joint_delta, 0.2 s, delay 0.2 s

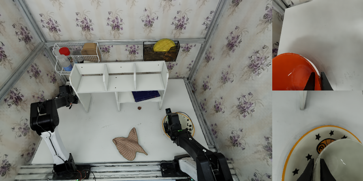R joints 8 62 19 -5 14 -7, 274 -303 51, 67 -15 -72, 7 -96 27, 10. L joints 13 120 74 -1 -3 19, 515 429 45, 66 20 -72, 1 -96 -26, 9. Camera -144 -63 876, 66 -1 -75, -2 -100 -1

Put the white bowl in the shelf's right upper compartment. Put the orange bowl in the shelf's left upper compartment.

R518430625300499504490 L510374466395513512491
